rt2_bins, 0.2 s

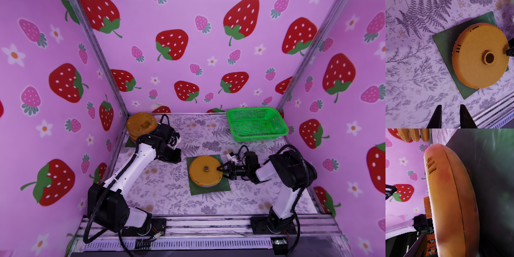R 261 -81 41, 11 95 -28, -4 -28 -96, 57. L 268 150 168, 17 -37 -91, -32 -90 31, 20. Camera -118 77 874, 64 -1 -77, -1 -100 0

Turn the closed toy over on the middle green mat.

0 128 128 128 128 128 128 98 128 136 131 130 133 144 201
